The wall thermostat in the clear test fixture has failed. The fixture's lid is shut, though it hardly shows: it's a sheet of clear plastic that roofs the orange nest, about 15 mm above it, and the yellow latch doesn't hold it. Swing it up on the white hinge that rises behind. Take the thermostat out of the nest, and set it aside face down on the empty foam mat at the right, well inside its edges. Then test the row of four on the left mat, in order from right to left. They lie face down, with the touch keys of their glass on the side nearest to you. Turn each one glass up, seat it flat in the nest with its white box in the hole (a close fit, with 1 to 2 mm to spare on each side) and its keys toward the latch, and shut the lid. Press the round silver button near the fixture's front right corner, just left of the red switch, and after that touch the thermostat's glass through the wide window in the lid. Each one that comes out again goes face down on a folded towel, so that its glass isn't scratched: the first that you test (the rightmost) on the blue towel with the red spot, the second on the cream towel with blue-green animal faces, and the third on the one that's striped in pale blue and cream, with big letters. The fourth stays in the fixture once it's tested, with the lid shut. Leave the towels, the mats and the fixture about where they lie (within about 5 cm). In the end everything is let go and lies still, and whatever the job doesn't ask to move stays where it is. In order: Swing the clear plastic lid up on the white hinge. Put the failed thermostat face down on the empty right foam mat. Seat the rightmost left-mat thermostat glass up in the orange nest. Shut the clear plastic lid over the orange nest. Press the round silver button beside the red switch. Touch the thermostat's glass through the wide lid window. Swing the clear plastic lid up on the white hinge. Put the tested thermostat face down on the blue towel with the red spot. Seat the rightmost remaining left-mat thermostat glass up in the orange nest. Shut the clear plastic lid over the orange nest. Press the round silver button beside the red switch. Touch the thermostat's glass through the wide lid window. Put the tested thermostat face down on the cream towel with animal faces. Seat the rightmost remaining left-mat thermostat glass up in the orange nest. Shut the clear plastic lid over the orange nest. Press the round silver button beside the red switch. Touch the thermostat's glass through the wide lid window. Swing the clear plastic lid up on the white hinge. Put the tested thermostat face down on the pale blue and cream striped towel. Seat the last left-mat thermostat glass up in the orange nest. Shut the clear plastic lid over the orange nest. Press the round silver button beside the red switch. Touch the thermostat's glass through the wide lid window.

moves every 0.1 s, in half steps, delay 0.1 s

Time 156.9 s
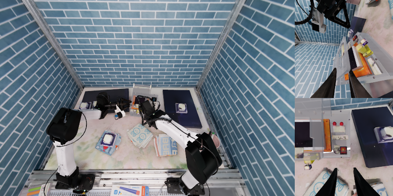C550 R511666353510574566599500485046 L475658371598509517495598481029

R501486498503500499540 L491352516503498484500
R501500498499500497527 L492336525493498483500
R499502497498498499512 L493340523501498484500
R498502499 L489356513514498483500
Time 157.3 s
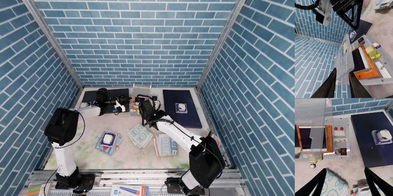C550 R512664353511573568599499485092 L475651374598509516497594467029

L486378504519498485500
L488366517507496485500
L490342530495496484500
L491344529501496484500
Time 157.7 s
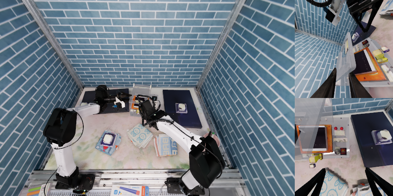C550 R512664353511573568599499485093 L476646376598509515499590457029

L489366522509496484500
R488498511 L488378525499496485500
R478496522502500501500 L490366539488494486500
R476496524 L490366537494496485500
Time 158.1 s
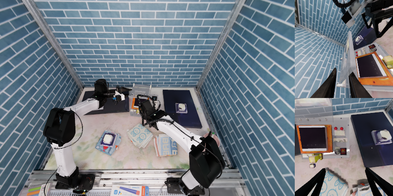C550 R511662354510572568599500485093 L477636380599507515502585448029

R460500538 L490380537492496485500
R453500548501502498500 L489400534487496487500
R442494563503502497500 L491396539487496487500
R440494562505502497500 L490398537490496486500
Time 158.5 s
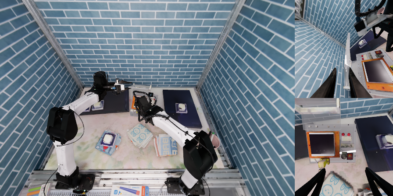C550 R503660361508571569599501487093 L478627386599506515505577436029

R444496562503504497500 L488404532494494487500
R446496562504506495500 L486408529497494489500
R462502545501506496500 L486414523506494489500
R470514541502506494500 L484418516512494489500
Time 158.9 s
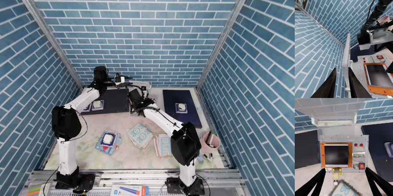C550 R493657372508569572599501488093 L479623390599506515507567426029

R476522536500506494500 L484422510516496490500
R474522540501506496500 L482422509520496492500
R484534530499506496500 L482424509524496491500
R496540520499504496500 L483426507526494492500
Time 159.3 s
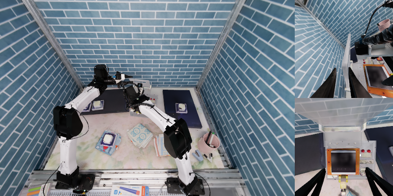C550 R488658377509568573599501488093 L479622391599507515507563423029

R503542518 L484426505528496490500
R503534516 L484426505528496490500
R503538516 L482426505528496490500
R505544516 L486428504528496492500
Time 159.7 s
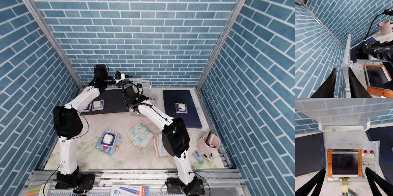C550 R488659378509568573599501488093 L479621391599506515508563423029

R509550518497504497500 L487436502528496492500
R510554516497504495500 L487446502525496493500
R510552516497504495500 L489460501518498495520
R510548516497504497500 L492468498514498496520
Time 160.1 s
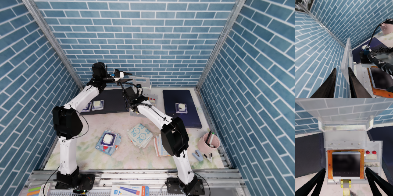C550 R487661379508568573599501488093 L478616392599502516510569428038

R510542514 L495480496507498498510
R511538512 L504500493
R511534510 L506508494
R510534509 L506510496
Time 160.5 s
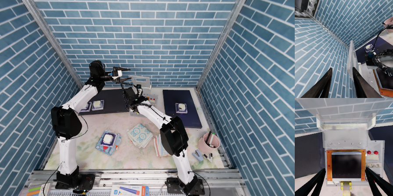C550 R487662380509567573599501487093 L476611392598500517512573433049

R510536509497504497500 L505514497495502503500
R510536509497504497500 L504518501493502502500
R510532508497504497500 L501520503493500502500
R507522504 L501520503493500502500
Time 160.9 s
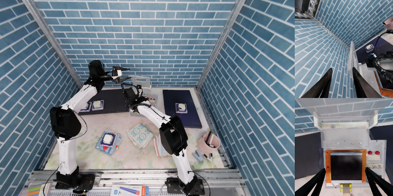C550 R488666381510569572599500487093 L476611392598500518512573433049

R504506501 L501520503493500502500
R500496500 L502514501
R500494500 L502510501
R500494500 L502510501
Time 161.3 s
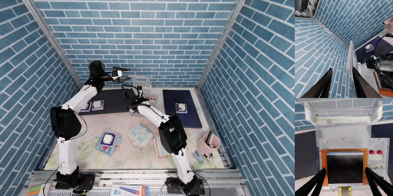C550 R488668381511569572599499486093 L476612392598500518512572432049

R502494501 L502508501
R500494500 L502506501
R500494500 L502504501
R500494500
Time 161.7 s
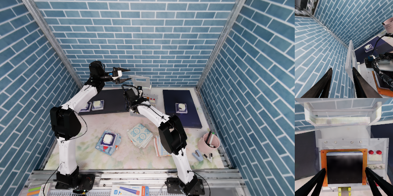C550 R489667381511569572599499486093 L476613392598501518512571431049

R500494500
R500494500
R500496500
R500496500
R500496500
R500496500
R500496500
R500496500
R500496500
R500496500
R500496500
R500498500
R500502500498498499500
R498508499
R498514499497498497500
R498516499
R498520499
R500526500495500496500
R499530502495500496500
R499536502494500494500
R499542502494498494500
R499544502494500494500
R499544502494500494500
R500546500492498493500
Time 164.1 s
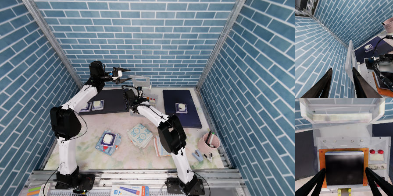C550 R489670381512569571599498486093 L476613392598501518512571431049

R500544500492498493500
R500544500492498493500
R500546500492498493500
R500546500492498493500
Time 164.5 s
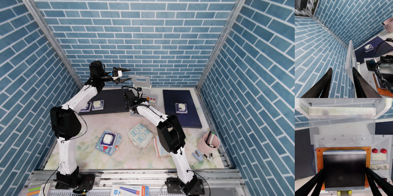C550 R489672381512570570599497486093 L476613392598501518512571431049

R500550500492498493500
R500500500500500500500
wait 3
R500502500500500500460
R500502500500500500460
R500502500500500500460
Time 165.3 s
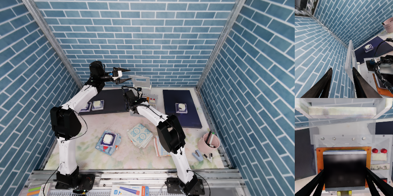C550 R489672381512570570599497486087 L476613392598501518512571431049

R500502500500500500460
R500502500500500500460
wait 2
R497490503503500503490 L489500501
R496478507507500504490 L480502504
R491462508510500508490 L456504507
R489448507512500508490 L434508510
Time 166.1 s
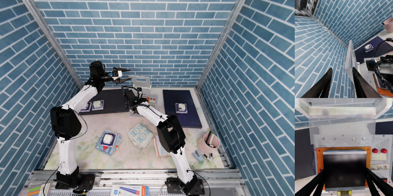C550 R489672381512570570599497486087 L476613392598501518512571431049

R491440503512500508490 L422514508492500498524
R491432501512502508490 L424512501485500495524
R490422497512502508490 L448510485471500491513
R489410494512502508490 L465496472462500488500
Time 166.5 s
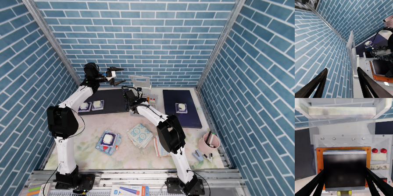C550 R489671381513570570599497485087 L463620397597502523516565426072

R488396484512500508490 L476480463457500484500
R489382475514500509490 L476460458457498482500
R487378468515498513490 L472452455458496480500
R488378467515496518490 L467456458456494479500
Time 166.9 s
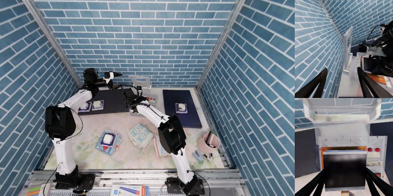C550 R488664378512571570599498485087 L461626393597502524521542412072

R488398465512492529490 L464464461454492479500
R487424462510486541490 L465470465454490479500
R484450459505480550490 L467474464455490477500
R478462465504476558490 L468472462455490477500
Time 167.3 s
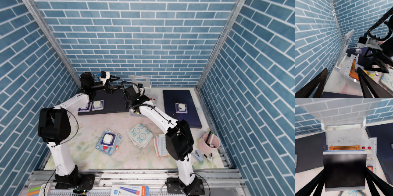C550 R488656371500570571599510489087 L457629389596500527527515405072

R471456478509476564490 L467470460456490475500
R466448481512474567490 L467468460457490476500
R457438482513474569490 L467468458458490474500
R449430481514472572490 L467468458458490474500
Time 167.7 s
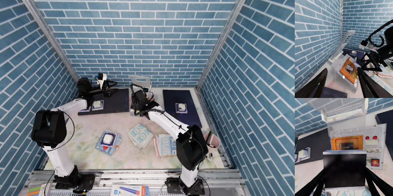C550 R489658365479571567594533496087 L453632384595499532532485406072

R444424484514470572490 L468472456458490474500
R445424482516470573490 L469472454459490472500
R444422484517470571490 L469472452459490472500
R443418481517470571490 L470474450461490471500
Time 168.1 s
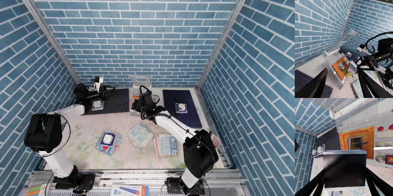C550 R486658361455562564582558502087 L449636377593497537533457416072

R440412483517468571490 L468474450461490471500
R441406481519468571490 L469474448461490471500
R442402479519468571490 L471474448462492469500
R444400478521468572490 L471474446462492469500
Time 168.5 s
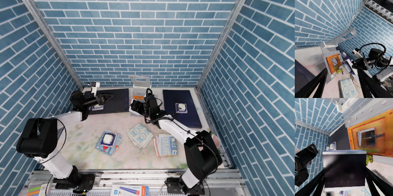C550 R481657359435548559563578506087 L445639370591496542529433431072

R447396476521468572490 L472478445462492467500
R449398475523466573490 L472478443462492467500
R452406474521466572490 L475478441463494465500
R452418472520466569490 L475476441465494465500
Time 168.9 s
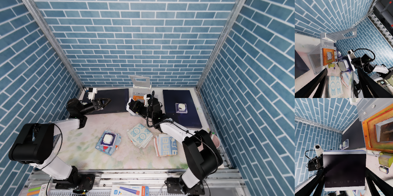C550 R475650357419524553536593513087 L442642362588494547520415452072

R459432472516470560490 L479476443467494466500
R466434470517472552490 L482478444469494467500
R477432474519478540490 L498474455474494470500
R482436477521482532490 L513474466479496474500
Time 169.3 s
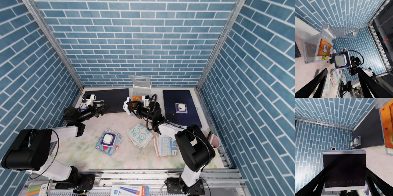C550 R471647355412505547513598513087 L440644353586492551508404472072

R488446479520484521490 L533468483489496482500
R490462480517488514490 L547468492496496486500
R491472482514488509490 L542470499501496492500
R492476485512490508490 L532472504502494494500
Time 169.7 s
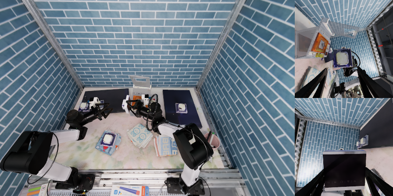C550 R470643355410497544506598517087 L448643351586490551501402479072

R494480487513492506490 L522472509504492495500
R495486490510496503490 L520472511506494496500
R497492495506498502490 L518472510507494498500
R497496497 L515476511507496498500
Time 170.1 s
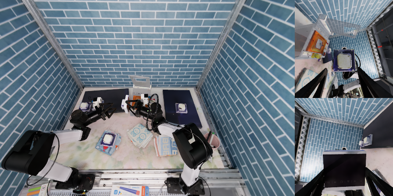C550 R469641353409493541502598521087 L452642352585489552500402480072

L511480510504496499500
L512482508504496499500
L512482508504496499500
L513482506506498500500
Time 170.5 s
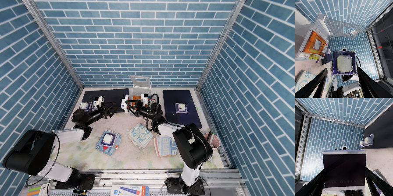C550 R469640353409493541502598522087 L455642353584489553500402480072

L508482507506498500500
L503484505506498500500
L501484504506498500500
L499484502506498500500
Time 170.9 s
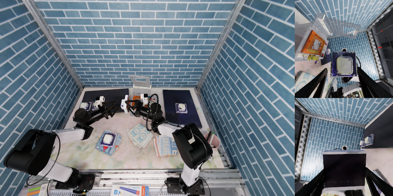C550 R469640353409493540502597522087 L456642353584489553500402480072

L499484502506498500500
L499484502508498501500
L501484503506498500500
L500486500
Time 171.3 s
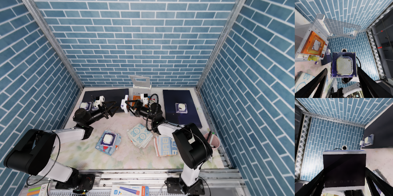C550 R469640353409493540502597522087 L456641354584489553500402479072

L501490498
L499492497
L499494497
L499494497
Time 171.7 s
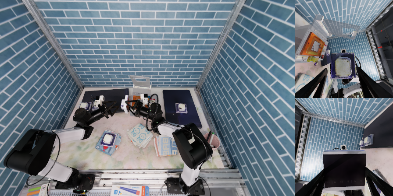C550 R469641353409493540502598522087 L456641354584488554500402478072

L499494497
L501494498
hold
hold
hold
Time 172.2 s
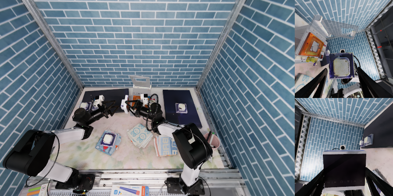C550 R469641353409493540502598522087 L456640354584488554500403478072

hold
L509502499
L515504499
L530504497
L540506498
L546508502
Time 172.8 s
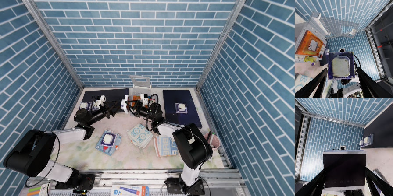C550 R469641353409493540502598522087 L460639352584487552499403477072

L544510508
L527514513
L517516512
L505516512
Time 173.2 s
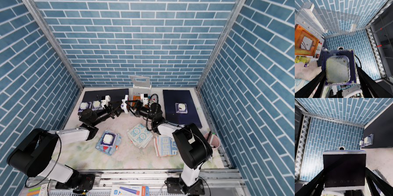C550 R469641353409493541502598522087 L466639352584486552499403476072

L501516511
L501516509497498501460
L501516509497500503460
L501504504500500500460
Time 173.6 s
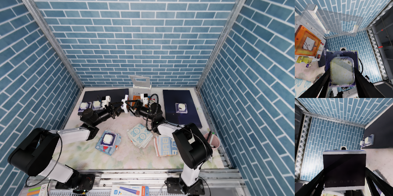C550 R469640353409492541502597523087 L466641353583488554500402479051

L501500503502502501460
L502500501502502501460
L500500500502500501460
hold
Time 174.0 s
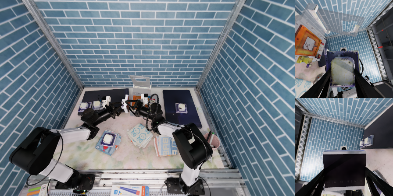C550 R469640353409492541502597523087 L466641353584488554500402479050

hold
R499502497498498499514
R499502497498498499507
R499502497498498499507
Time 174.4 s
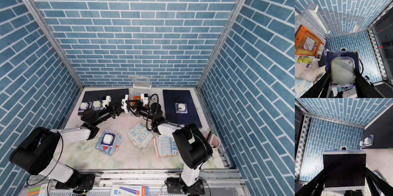C550 R469640353409493541502597523092 L466641353584489554501402478050

hold
L499496497
L499496497
L499496497
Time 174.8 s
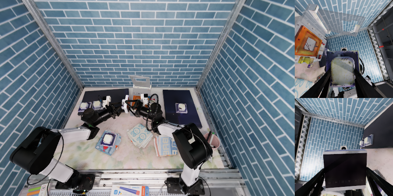C550 R469641353409493541502598522093 L466641353584489554501403478050

L499496497
R508498501 L492496498
R515498501 L486496498
R535496501 L472496497
R554496503502502501500 L459494495502502501490
R578492513504508501500 L470496488503502509490
